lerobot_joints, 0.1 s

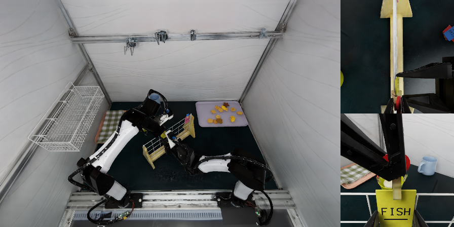R joints 61 98 43 49 23 2, 289 77 189, 79 60 -9, 61 -79 1, 36. L joints -33 89 96 -69 9 19, 295 89 256, 30 -38 -87, -80 -60 -1, 8. Camera -121 33 895, 64 1 -77, -1 -100 -2
{"right_j1.pos": 60.7, "right_j2.pos": 98.0, "right_j3.pos": 43.3, "right_j4.pos": 49.0, "right_j5.pos": 23.4, "right_j6.pos": 1.7, "right_grip.pos": 38, "left_j1.pos": -32.6, "left_j2.pos": 89.3, "left_j3.pos": 96.0, "left_j4.pos": -68.9, "left_j5.pos": 9.4, "left_j6.pos": 19.2, "left_grip.pos": 8}

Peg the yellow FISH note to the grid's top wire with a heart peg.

{"right_j1.pos": 60.7, "right_j2.pos": 98.0, "right_j3.pos": 43.3, "right_j4.pos": 49.2, "right_j5.pos": 23.4, "right_j6.pos": 1.7, "right_grip.pos": 26, "left_j1.pos": -32.4, "left_j2.pos": 88.9, "left_j3.pos": 93.8, "left_j4.pos": -67.2, "left_j5.pos": 9.3, "left_j6.pos": 19.2, "left_grip.pos": 0}
